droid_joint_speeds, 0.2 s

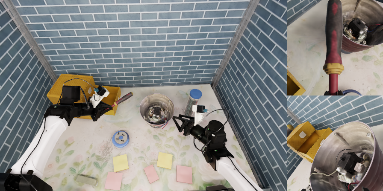R joints 5 59 27 24 -34 31, 327 -184 226, 77 62 -13, 45 -68 -58, 57. L joints -7 87 81 -42 42 33, 376 150 267, 42 -73 -55, -85 -53 6, 8. Camera -57 -2 861, 65 -2 -76, -5 -100 -1

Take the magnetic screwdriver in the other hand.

[0.15, 0.19, 0.09, 0.46, -0.36, 0.62, 0.39, -0.17, 0.23, 0.24, -0.40, 0.35, 0.61, 1.00]
